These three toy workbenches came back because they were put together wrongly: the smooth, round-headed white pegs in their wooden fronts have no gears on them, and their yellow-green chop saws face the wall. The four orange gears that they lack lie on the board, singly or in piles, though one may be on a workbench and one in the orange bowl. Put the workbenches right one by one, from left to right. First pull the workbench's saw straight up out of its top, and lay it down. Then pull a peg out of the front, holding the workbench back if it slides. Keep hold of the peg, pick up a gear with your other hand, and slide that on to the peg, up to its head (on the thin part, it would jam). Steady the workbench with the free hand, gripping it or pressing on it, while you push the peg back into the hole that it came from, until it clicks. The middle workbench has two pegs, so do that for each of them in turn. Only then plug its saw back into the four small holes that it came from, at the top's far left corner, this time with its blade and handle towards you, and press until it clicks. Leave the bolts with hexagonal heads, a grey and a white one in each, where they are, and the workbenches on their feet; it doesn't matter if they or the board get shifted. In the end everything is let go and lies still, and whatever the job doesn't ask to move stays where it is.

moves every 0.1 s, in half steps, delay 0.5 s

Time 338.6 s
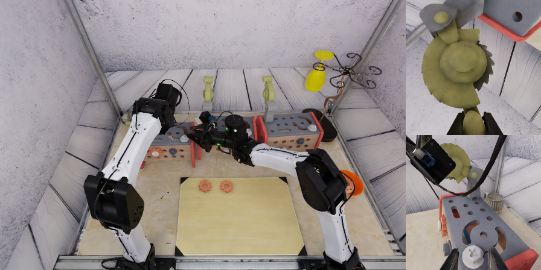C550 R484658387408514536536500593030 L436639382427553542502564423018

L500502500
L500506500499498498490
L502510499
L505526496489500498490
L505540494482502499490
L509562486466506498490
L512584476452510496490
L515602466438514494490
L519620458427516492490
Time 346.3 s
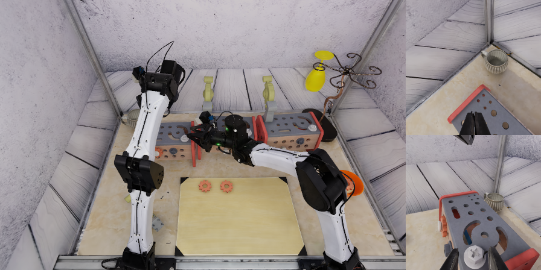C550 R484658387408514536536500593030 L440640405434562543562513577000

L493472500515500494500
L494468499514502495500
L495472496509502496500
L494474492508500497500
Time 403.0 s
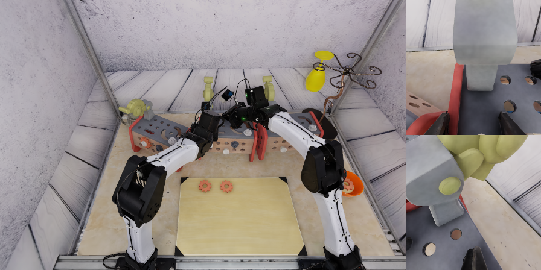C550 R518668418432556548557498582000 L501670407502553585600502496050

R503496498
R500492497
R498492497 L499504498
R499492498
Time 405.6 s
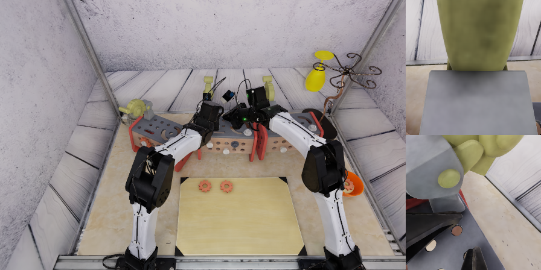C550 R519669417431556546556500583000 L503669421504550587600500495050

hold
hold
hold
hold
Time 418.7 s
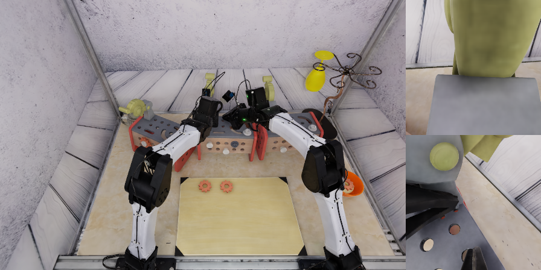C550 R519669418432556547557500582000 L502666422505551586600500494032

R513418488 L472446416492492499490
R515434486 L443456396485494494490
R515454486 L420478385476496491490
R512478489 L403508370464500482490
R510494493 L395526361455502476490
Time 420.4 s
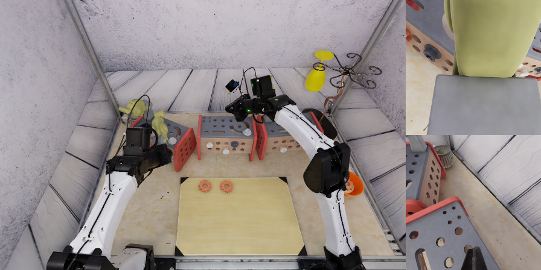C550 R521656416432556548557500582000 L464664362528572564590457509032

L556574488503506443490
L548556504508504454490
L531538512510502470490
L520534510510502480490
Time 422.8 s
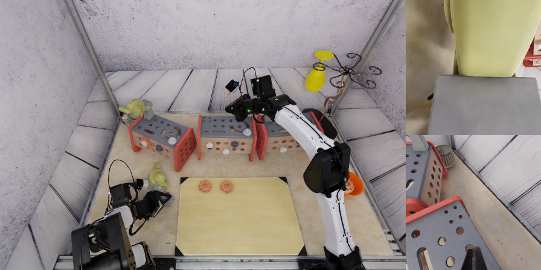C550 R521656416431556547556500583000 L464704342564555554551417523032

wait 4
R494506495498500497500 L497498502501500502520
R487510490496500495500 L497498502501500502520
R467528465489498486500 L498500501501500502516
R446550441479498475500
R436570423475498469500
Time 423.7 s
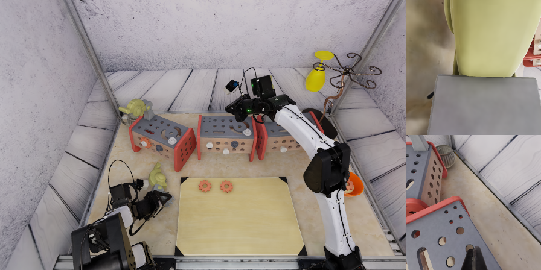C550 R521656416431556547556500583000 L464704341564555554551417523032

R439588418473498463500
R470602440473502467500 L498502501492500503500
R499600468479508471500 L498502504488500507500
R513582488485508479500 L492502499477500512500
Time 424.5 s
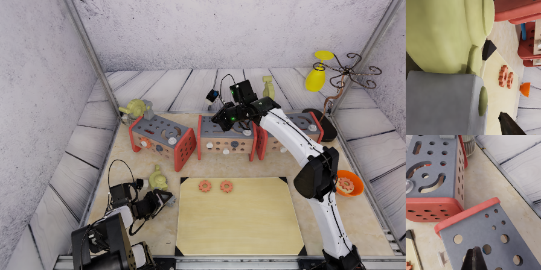C550 R506660401437567538551499586000 L464704342564555553552418523050

R513546498488506491500 L464484445481500504500
R512536499491506492500 L474458455486504508500
R512532499492504493500 L486440461487510510500
R510530500492504493500 L495446476490518527500
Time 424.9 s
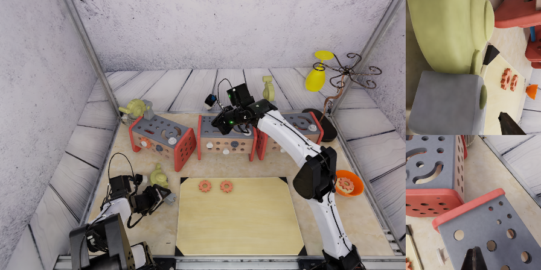C550 R507663401439570539552498585000 L461702343560564548557424529050

R509530498492504493500 L496464488491524542500
R506526498494502495500 L503494510498530561506
R504518499 L502512533504532576506
R502510499 L509520563520526585500
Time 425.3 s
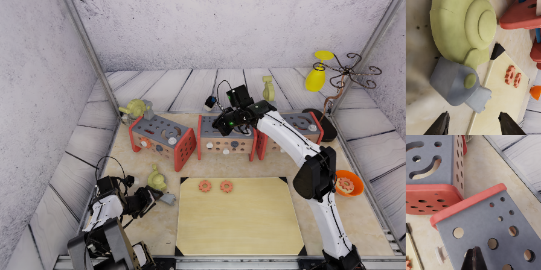C550 R508665401441571538553498585000 L455697339557568547561427532050

L510518590537518587500
L527508610554506579500
L541504616563496568500
L565492614571488555500
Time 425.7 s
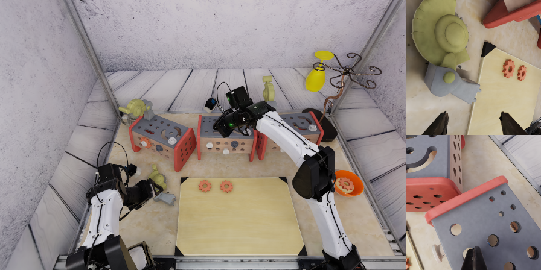C550 R509668401443574537554499584000 L456690341548577541579441519054

L579476616578482542500
L592452611586476526500
L600432608591472512500
L598418594589470496500
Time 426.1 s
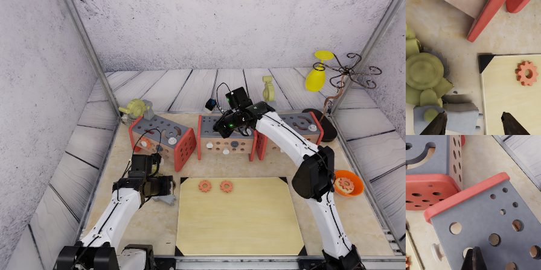C550 R509669401444574536554499584000 L466692351526584548596475490056

L592410584585468484500
L567410577575470477500
L552412576564472472500
L523430575547476475500
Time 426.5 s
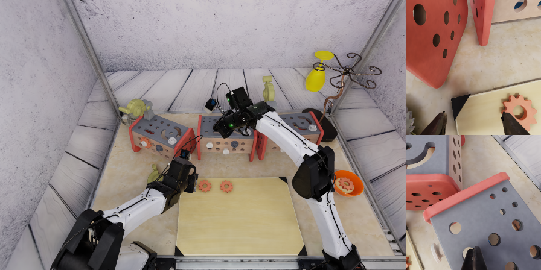C550 R509669401444574537554499584000 L488693365514565575598504479056

L508450571531480482500
L497470560520486490500
L488484551511486494500
L485496534508490497500
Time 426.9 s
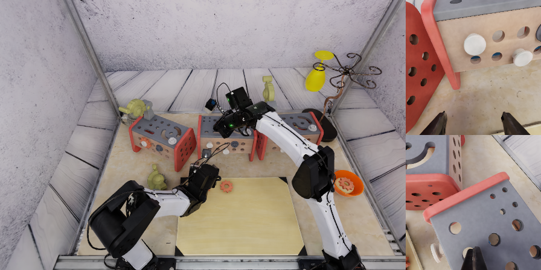C550 R509669401444574536554499584000 L504687374512538592599505485056

L488500521504492499500
L492504513503494500500
L493504510502494499500
L493504510502494499500
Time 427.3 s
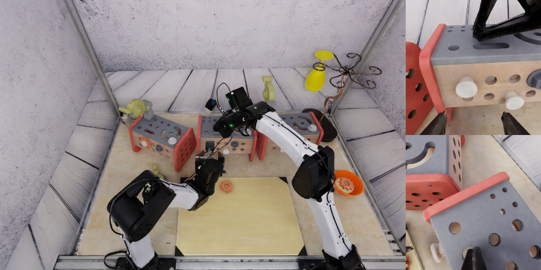C550 R509669401444574536554499584000 L506682382510527596599500490056

L493504510502494499500
L492504509502494499500
L492502506502494499500
L492498503
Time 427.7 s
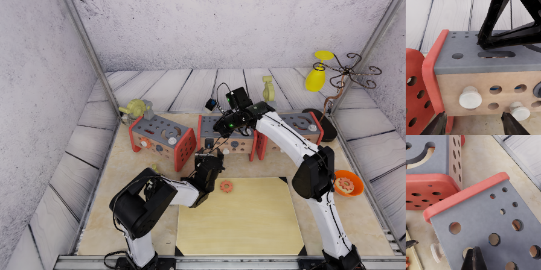C550 R509669401444574536554499584000 L506681385509525596600500491056

L494496502
L496498501
hold
hold
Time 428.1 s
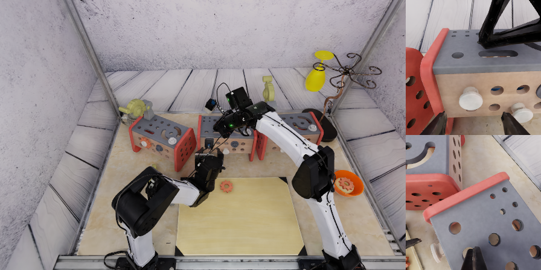C550 R509669401444574536554499584000 L505682386508525597600500492056

hold
hold
L501502502
L501502504
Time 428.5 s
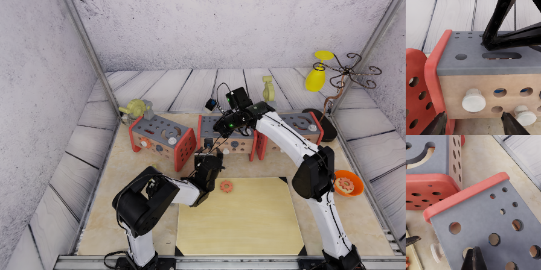C550 R509669401444574536554499584000 L505681386506524597600500494056

L500502510500498500500
L502502516
L502502519
L502502519
L501504514
L504506512
L506506505
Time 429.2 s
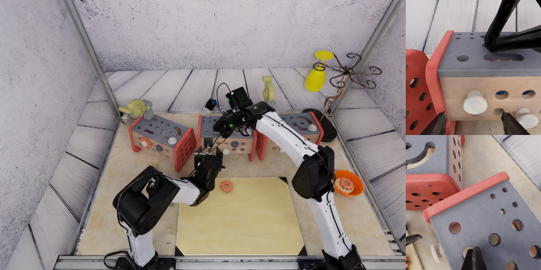C550 R509669401444574536554499584000 L505681387505524597600499495056

L507506502
L507504500
L507504500
L507504500
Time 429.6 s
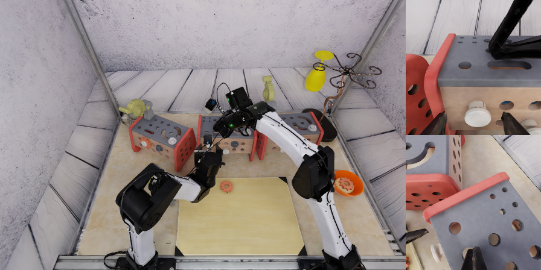C550 R509669401444574537554499584000 L504681390504523597600499496056

L507504500
L506504498
L504504499
L502504499
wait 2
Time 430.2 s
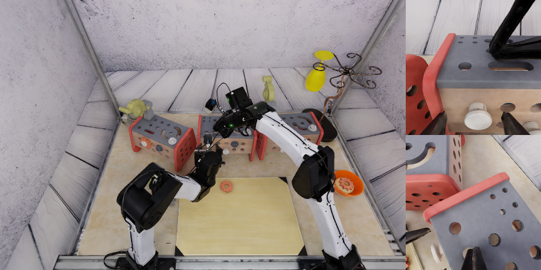C550 R509669401444574536554499584000 L504681391504523597600499496056

hold
hold
R502502499 L500502500500498503460
R502506499 L499502498498498501460
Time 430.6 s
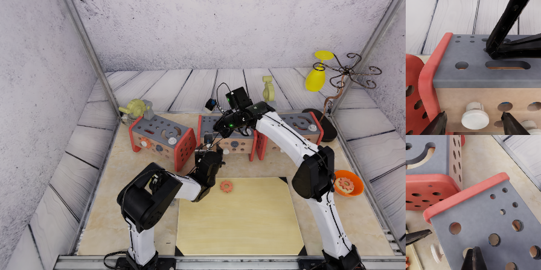C550 R509669401444574536554499584000 L505682391505524597600499495056

R500510497 L499502498500498500472
R500506497 L499500498500498500485
R504512495499500498500 L499500498500498500485
R509530488492502493500 L499500498500498500485
R529578479480506480500
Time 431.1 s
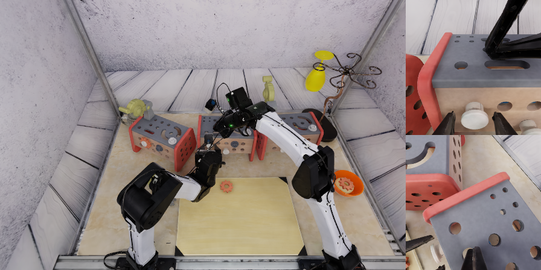C550 R509670401444575536554500584000 L505682391505524597600499495026

R546626468469508468500
R577670473463516453500 L502504493498500501490
R607716473455522439500 L508506487497502502490
R633730498459532431500 L514512475494504499490
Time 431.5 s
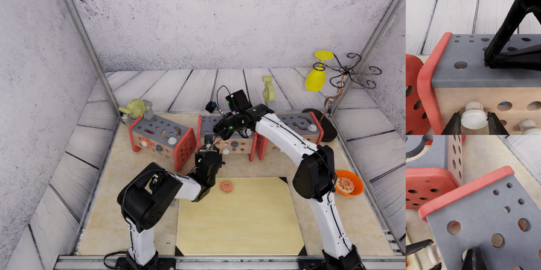C550 R509672401443574535553501585000 L505682391505524597600499495026

R659748519464540425500 L520518463493506498490
R677742553476550423500 L526524451490508490490
R695734585487560422500 L533530441486510485490
R700724598492564422500 L535532437485512479490
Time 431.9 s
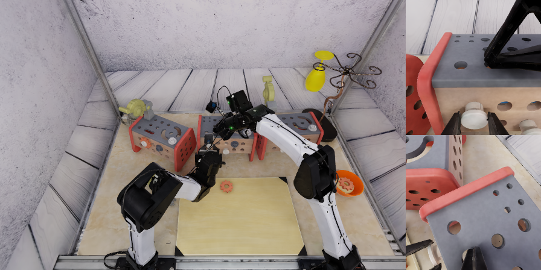C550 R509672401442573536553501585000 L505682391505524597600499495026

R707720611496568424500 L539534431484514475490
R707718608496566424500 L538536434481514472490
R500500500500500500500 L500500500500500500490
R500500500500500500500 L500500500500500500490
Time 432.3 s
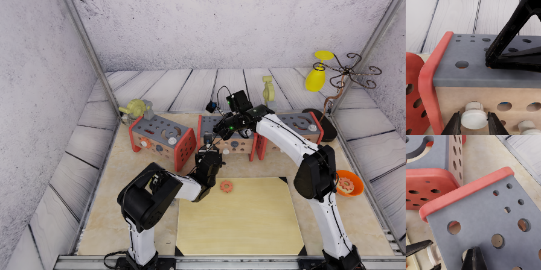C550 R509672401442573536553501585000 L505682390505524597600495496026

R504504502
R508506504 L508502497
R506506505 L506502498
R508502504 L504500495500504503490
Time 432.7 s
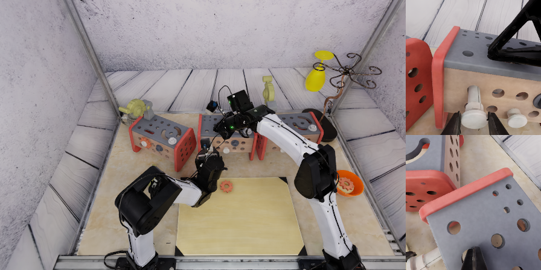C550 R509672402442572537554500584000 L505681386504523597599483500026

R508496504 L504500492498504504490
R510474503502502499500 L501494482498508514490
R514452502501502502500 L499490471497510522490
R517426500505504504500 L499486451495512526490
R520404497506504508500 L498480437495514526490
R541408492504506505500 L509474438500526513490
R563406488504510505500 L519468446505534496490
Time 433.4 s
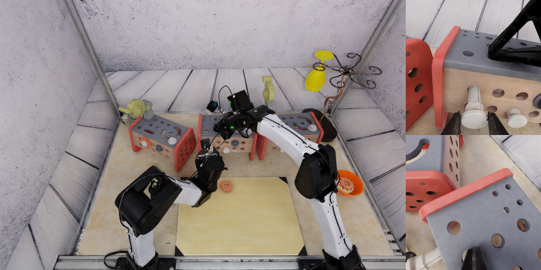C550 R509672402442572537554500584000 L505681386504523597599485500026

R605418484501518502500 L535454464513554480490
R638420477502524499500 L555436477521572467490
R660432471500530497540 L561406485533586463490
R667442473502532496540 L561382482544594462490
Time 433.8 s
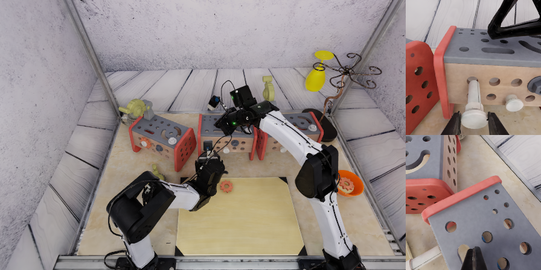C550 R511666403441571539555499584000 L506680380506525597600495495026

R666458472504532495540 L557368460556600468490
R664466476504534492527 L552366436565604474490
R664472476504534492520 L542390419564596485490
R663472474504534492507 L532414409561586495490
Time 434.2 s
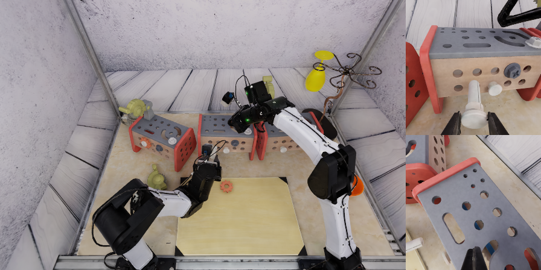C550 R527662402446574541562502578007 L508678375528524593596489474026

R663476468503532490500 L525442417547566500490
R664478466502532489500 L519458431537548500490
R659486456499532488500 L513474448526532501490
R658494445496532488500 L509486461517520502490
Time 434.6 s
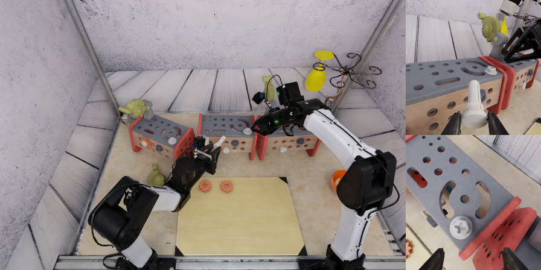C550 R554661398456577546575504566062 L512663376562499578577484438026

R652502430493534488500 L503490473511512502490
R649504422490534487500 L499494478508510501490
R639508409489534488500 L498492481508508501490
R632512399489536488500 L498492481508506501490
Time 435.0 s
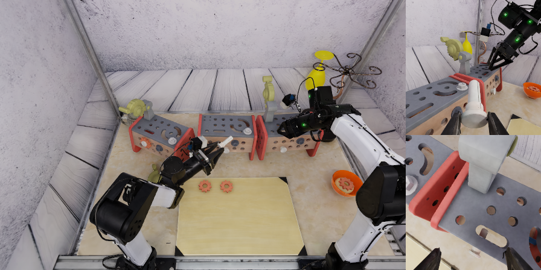C550 R585663395469580552588503548065 L515655368582484555555496417026

R620522383487536490500 L498494484507504500490
R610526376487536490500 L499492488504504499490
R595530372487536492500 L498490494
R585534370487538492500 L499490498
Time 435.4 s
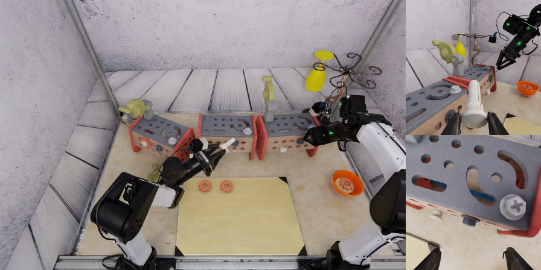C550 R610667385482584551596503528065 L516655366584483552552498415026

R562538389490532493500 L498492501
R546540408491526492500 L498492501
R529538451496516491500 L498492501
R521536482498508491500 L500494500
